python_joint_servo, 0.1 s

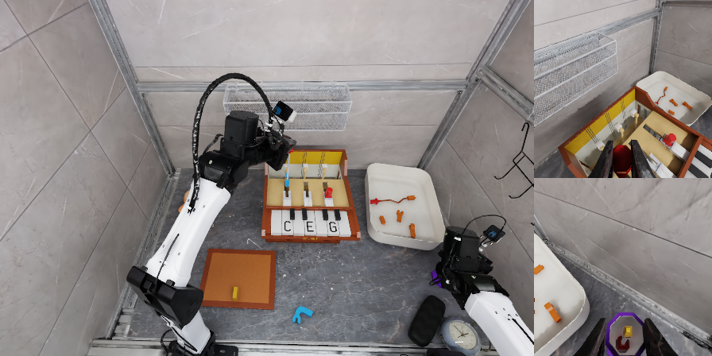R joints -3 58 36 -16 45 27, 278 -439 189, 52 -73 -44, -81 -59 3, 35. L joints -21 96 115 -40 19 13, 425 87 443, 71 -62 -32, -68 -73 -9, 17. Camera -102 92 877, 67 7 -73, 8 -100 -2
right.servo_j([-0.048, 1.021, 0.628, -0.271, 0.785, 0.468])
right.gripper.move(0.035)
left.servo_j([-0.359, 1.671, 2.015, -0.701, 0.333, 0.219])
left.gripper.move(0.017)

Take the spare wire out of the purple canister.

right.servo_j([-0.051, 1.017, 0.626, -0.259, 0.773, 0.465])
right.gripper.move(0.036)
left.servo_j([-0.350, 1.701, 2.047, -0.772, 0.356, 0.199])
left.gripper.move(0.000)
